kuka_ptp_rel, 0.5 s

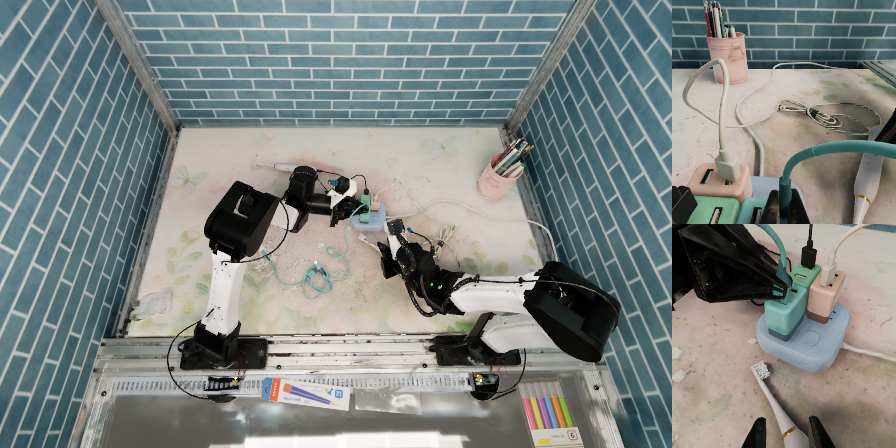R joints 50 76 17 28 23 14, 260 -95 80, 80 35 -49, 40 -92 0, 25. L joints -26 128 63 46 66 16, 358 -43 94, -5 -99 -13, -100 5 2, 7. Camera -157 50 930, 49 -2 -87, -2 -100 1

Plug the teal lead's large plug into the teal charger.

R: GRIP(24.1)
L: PTP_REL {A1 -0.07, A2 -0.21, A3 -0.32, A4 0.12, A5 -0.43, A6 -0.19}
L: GRIP(17.1)
